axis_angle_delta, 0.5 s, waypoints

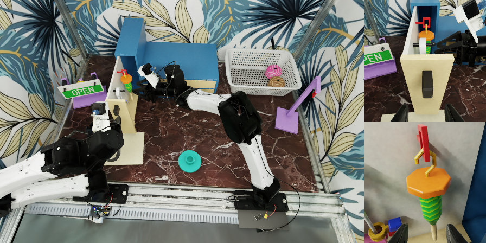R 393 202 167, 17 97 -20, 98 -19 -8, 39. L 189 242 244, 94 2 -34, 2 -100 1, 37. Camera -173 6 848, 52 0 -86, 4 -100 2

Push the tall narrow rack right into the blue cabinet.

right position: 0.0 -0.4 1.3; rotation: 0.53 -0.85 0.04 2.2; gripper: 4.0
left gripper: 3.7
